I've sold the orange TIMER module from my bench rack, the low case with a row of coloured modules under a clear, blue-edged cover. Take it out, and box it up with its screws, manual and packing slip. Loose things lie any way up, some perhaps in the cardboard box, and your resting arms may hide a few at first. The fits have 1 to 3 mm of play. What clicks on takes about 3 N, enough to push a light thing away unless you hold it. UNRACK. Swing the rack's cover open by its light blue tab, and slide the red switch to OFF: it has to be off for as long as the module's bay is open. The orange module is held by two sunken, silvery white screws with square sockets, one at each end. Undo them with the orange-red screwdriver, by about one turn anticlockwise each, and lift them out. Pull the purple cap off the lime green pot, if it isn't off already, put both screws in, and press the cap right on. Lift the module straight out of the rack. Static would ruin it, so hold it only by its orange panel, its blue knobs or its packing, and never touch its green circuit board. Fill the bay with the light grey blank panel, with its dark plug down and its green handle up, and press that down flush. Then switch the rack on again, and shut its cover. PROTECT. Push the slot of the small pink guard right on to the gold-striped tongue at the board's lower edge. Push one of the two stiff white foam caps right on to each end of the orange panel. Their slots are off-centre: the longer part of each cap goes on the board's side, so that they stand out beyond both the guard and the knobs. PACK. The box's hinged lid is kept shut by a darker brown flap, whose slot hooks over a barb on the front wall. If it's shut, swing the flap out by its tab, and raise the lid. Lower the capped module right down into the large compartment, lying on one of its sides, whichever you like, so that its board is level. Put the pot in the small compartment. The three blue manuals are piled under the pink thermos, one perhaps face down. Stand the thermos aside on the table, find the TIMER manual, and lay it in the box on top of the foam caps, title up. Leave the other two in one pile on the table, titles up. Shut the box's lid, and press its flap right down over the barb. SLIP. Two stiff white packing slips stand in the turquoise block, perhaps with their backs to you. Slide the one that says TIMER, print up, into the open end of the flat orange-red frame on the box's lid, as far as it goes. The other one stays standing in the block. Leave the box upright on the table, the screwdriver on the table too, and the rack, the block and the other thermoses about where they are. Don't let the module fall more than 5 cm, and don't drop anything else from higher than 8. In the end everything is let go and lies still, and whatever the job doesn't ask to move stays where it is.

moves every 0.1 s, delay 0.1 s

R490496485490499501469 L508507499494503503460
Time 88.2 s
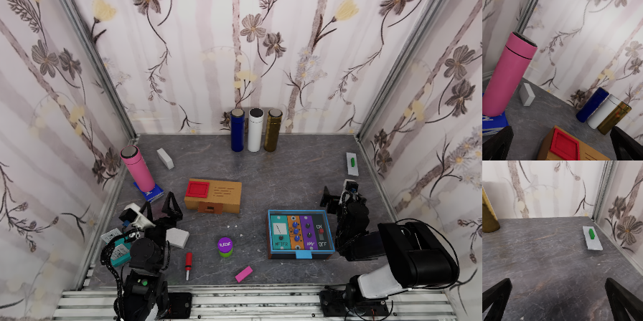C551 R594693370516521597599496485100 L436668346491489599584446502101

R479493471481499502469 L516514497487505507460
R468488455472498503484 L528524495478509513462
R467500446461499503500 L535528493471511518482
R469524436447501501500 L536534491467511521491
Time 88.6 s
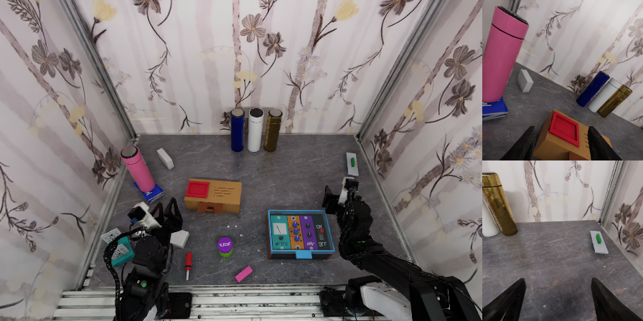C551 R585681364509524597600499491070 L443673345500502600587451501050

R468532424440501500500 L534541490464510524500
R467528414439501499500 L531545489463509525500
R469517407441502498500 L529542489464509525500
R473513406443504497500 L529537489466509523500
